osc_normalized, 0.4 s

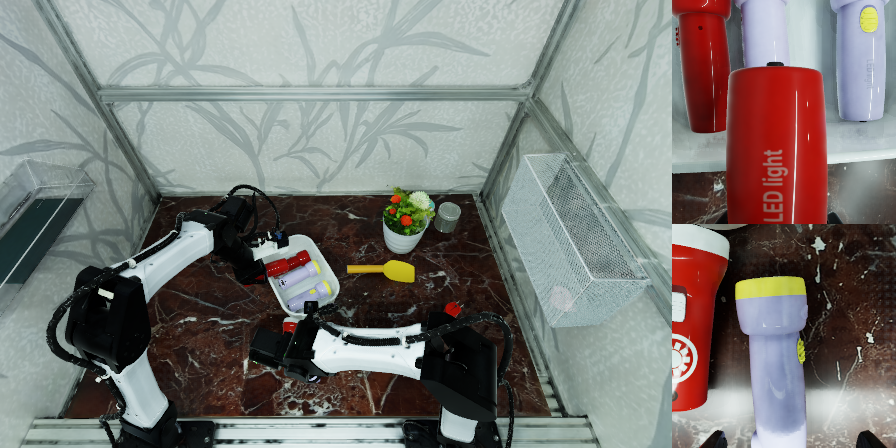R 153 -7 85, 37 -2 -93, -1 -100 2, 59. L 353 133 118, 11 -30 -95, -90 -43 3, 40. Camera -119 -62 880, 64 0 -77, 0 -100 -1

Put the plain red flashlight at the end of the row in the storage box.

[0.036, 0.030, -0.125, 0.001, 0.000, 0.069, -0.30, 0.027, -0.341, -0.048, -0.004, -0.008, 0.004, 1.00]
